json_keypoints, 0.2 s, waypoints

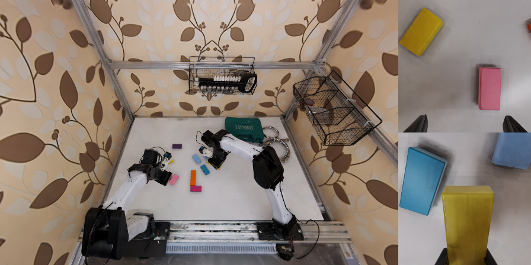R 317 -33 54, -3 -4 -100, 82 -58 -1, 28. L 249 255 75, 36 -20 -91, -48 -88 0, 72. Camera -127 59 889, 63 1 -77, 1 -100 -1
{"right": {"points": [320.8, -28.8, 174.2, 296.9, -19.3, 54.5, 336.3, -47.2, 54.2]}, "left": {"points": [206.5, 279.3, 184.6, 227.2, 214.7, 75.4, 271.6, 295.6, 75.0]}}

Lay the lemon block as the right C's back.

{"right": {"points": [296.7, -40.0, 188.5, 289.8, -33.0, 68.5, 302.6, -48.4, 68.5]}, "left": {"points": [206.4, 279.4, 184.5, 227.2, 214.7, 75.4, 271.7, 295.7, 75.0]}}
